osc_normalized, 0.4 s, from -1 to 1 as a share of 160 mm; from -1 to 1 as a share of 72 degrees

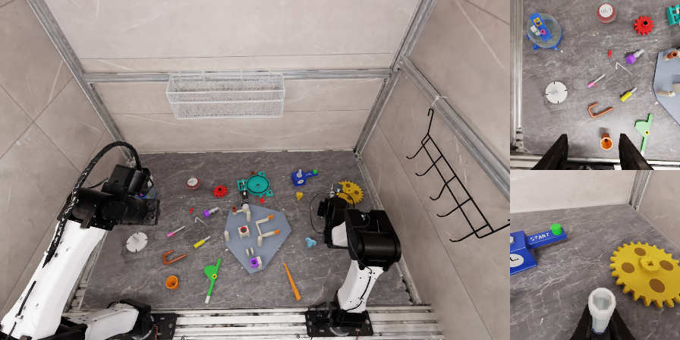R 431 -366 50, 89 -23 -39, -25 -97 2, 17. L 248 258 281, 44 5 -89, -1 -100 -5, 45. Camera -104 -50 896, 64 0 -77, -2 -100 -1

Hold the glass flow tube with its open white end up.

[-0.004, -0.002, -0.032, -0.001, 0.005, -0.002, 0.95, 0.000, 0.000, 0.000, 0.000, 0.000, 0.000, 0.03]
